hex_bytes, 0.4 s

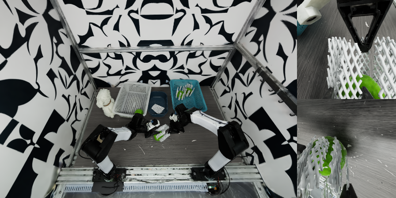R 143 824 369, -54 83 -15, 84 54 -4, 2. L 59 824 385, 89 44 13, 15 -1 -99, 31. Camera 907, 0 78 63, 100 0 0

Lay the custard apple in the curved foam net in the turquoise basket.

7FC7AD7FF6AA846814FFF7BF82C5B880976C7D9A57
